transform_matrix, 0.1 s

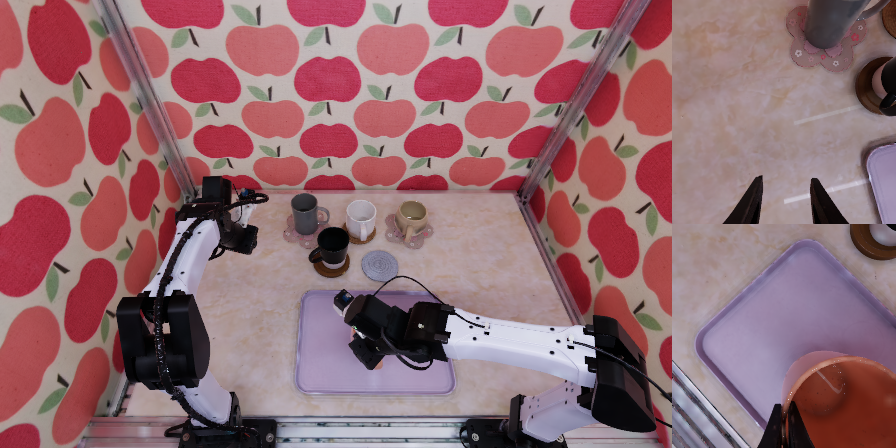R 166 27 139, 33 35 -88, 72 -69 -1, 6. L 403 300 178, 45 -13 -88, -27 -96 1, 35. Camera -128 77 882, 64 0 -77, 0 -100 0
right matrix: 0.612 0.720 0.326 0.166 0.629 -0.693 0.352 0.027 0.480 -0.011 -0.877 0.139; gripper: 0.006
left matrix: 0.850 -0.269 0.453 0.403 -0.234 -0.963 -0.132 0.300 0.472 0.006 -0.882 0.178; gripper: 0.035

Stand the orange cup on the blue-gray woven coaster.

right matrix: 0.571 0.734 0.369 0.208 0.598 -0.679 0.426 0.034 0.563 -0.023 -0.826 0.173; gripper: 0.000
left matrix: 0.849 -0.269 0.454 0.403 -0.234 -0.963 -0.132 0.301 0.473 0.006 -0.881 0.178; gripper: 0.034
